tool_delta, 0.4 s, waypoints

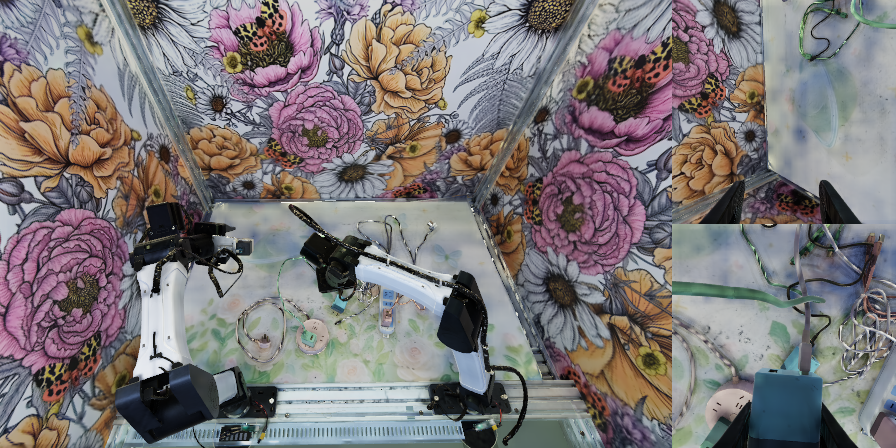R -1 737 399, -10 95 29, 98 4 21, 41. L -270 597 450, 34 65 68, -3 73 -68, 52. Camera 887, 1 76 64, 100 -1 0

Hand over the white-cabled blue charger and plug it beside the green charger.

R499515467552503467459 L605513502486534521501
